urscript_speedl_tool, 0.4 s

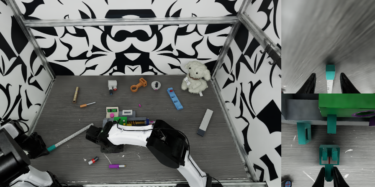R -132 827 333, 0 97 24, 100 -1 3, 13. L -481 826 321, 18 97 14, -60 -1 80, 39. Camera 861, 0 77 64, 100 0 0

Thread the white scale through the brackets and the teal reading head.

speedl(in_tool([0.000, 0.000, 0.000, 0.00, 0.00, 0.00]), a=5) # right
rq_move(255) # right
speedl(in_tool([-0.001, 0.000, 0.022, 0.00, 0.00, 0.00]), a=5) # left
rq_move(143) # left
